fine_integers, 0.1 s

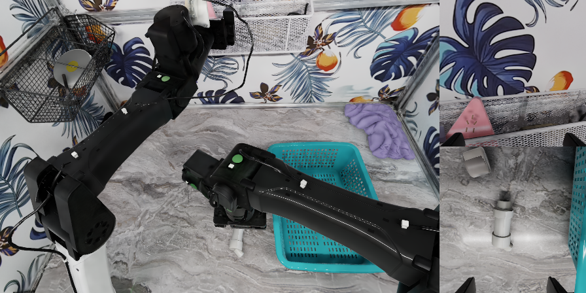R 213 11 157, 16 -2 -99, -2 -100 2, 57. L 569 78 464, 96 -21 18, -21 -98 0, 78. Camera 0 -4 692, 61 12 -78, 8 -99 -9
21350,1083,15731,31122,-237,2525,5750,56892,7816,46419,19063,-2020,22798,7821

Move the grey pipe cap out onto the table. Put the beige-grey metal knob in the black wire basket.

22504,-3332,17003,31264,537,1750,5768,54252,7954,44173,20845,-1253,21720,7850
